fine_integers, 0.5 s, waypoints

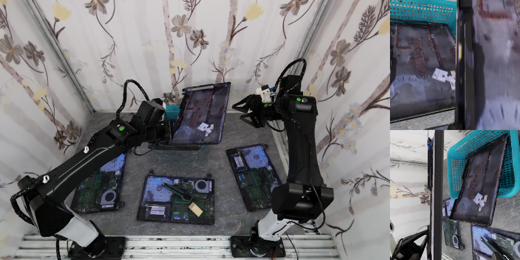R 377 -230 377, 48 70 -53, -8 -56 -82, 60. L 347 30 305, 62 -38 -68, -20 -92 34, 2. Camera -131 -60 885, 64 -1 -77, 0 -100 1
37668,-22989,37734,-21377,3786,-5030,6039,34696,3046,30467,25680,-936,9700,241

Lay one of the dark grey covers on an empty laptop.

36640,-22019,37896,-21108,3803,-4130,5990,34722,3029,30186,25748,-908,9548,0
